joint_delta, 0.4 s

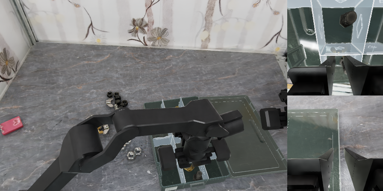R joints -24 93 55 -31 -24 -31, 345 -380 65, 47 24 -85, 24 -96 -14, 22. L joints -66 133 113 -69 0 -80, 185 -111 37, 1 -2 -100, 24 -97 2, 15. Camera -120 2 701, 64 5 -76, 8 -100 0

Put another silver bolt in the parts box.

R500500500500500500501 L500494549448500500501
